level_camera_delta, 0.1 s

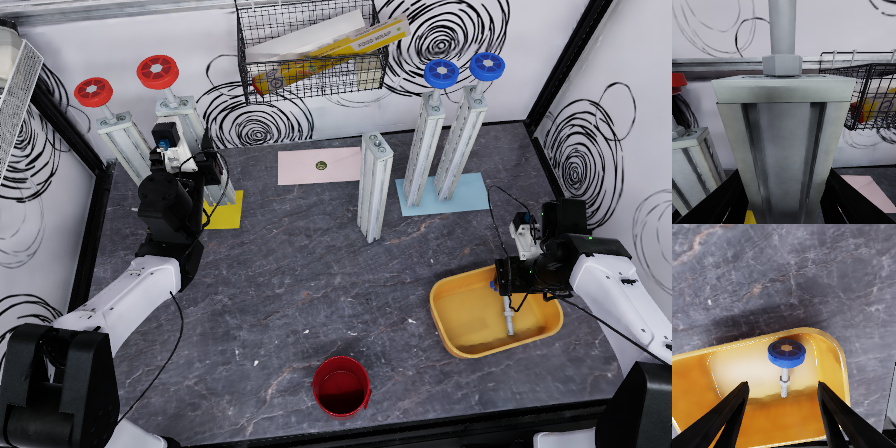R 341 765 309, -3 97 24, 100 2 4, 70. L -269 562 507, -9 -8 99, 100 0 9, 61. Camera 865, -1 87 50, 100 1 0

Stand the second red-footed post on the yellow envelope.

R503497502499503500499 L480497526511490497478
